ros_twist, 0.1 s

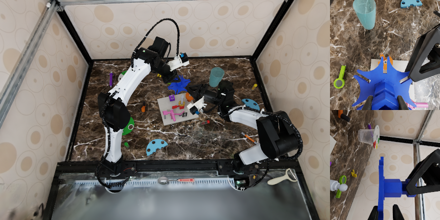R 349 -69 202, 51 85 -15, -2 19 98, 19. L 391 -13 240, 12 -63 -76, -97 -25 6, 29. Camera -150 43 923, 47 1 -88, -2 -100 -2

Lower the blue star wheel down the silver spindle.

right_twist: {linear: {x: -0.046, y: -0.062, z: 0.002}, angular: {x: -0.01, y: 0.03, z: -0.01}}
right_gripper: {position: 0.019}
left_twist: {linear: {x: 0.000, y: 0.000, z: 0.000}, angular: {x: 0.00, y: 0.00, z: 0.00}}
left_gripper: {position: 0.000}
